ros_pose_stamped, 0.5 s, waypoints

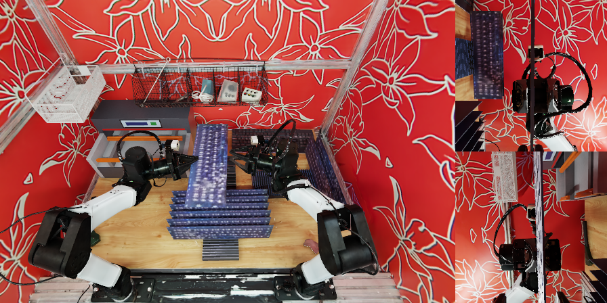R 357 -75 279, 31 95 -1, -4 0 -100, 36. L 349 61 269, 30 -96 -1, 1 0 100, 2. Camera -125 -60 873, 64 1 -76, -1 -100 -2
right_pose: {position: {x: 0.3569, y: -0.0749, z: 0.2791}, orientation: {x: -0.701, y: 0.124, z: -0.096, w: 0.696}}
right_gripper: {position: 0.0358}
left_pose: {position: {x: 0.3490, y: 0.0605, z: 0.2688}, orientation: {x: 0.701, y: 0.108, z: 0.104, w: 0.697}}
left_gripper: {position: 0.0022}

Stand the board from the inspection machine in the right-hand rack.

right_pose: {position: {x: 0.3545, y: -0.0529, z: 0.2843}, orientation: {x: -0.697, y: 0.112, z: -0.111, w: 0.700}}
right_gripper: {position: 0.0370}
left_pose: {position: {x: 0.3504, y: 0.0605, z: 0.2787}, orientation: {x: 0.694, y: 0.109, z: 0.117, w: 0.702}}
left_gripper: {position: 0.0000}
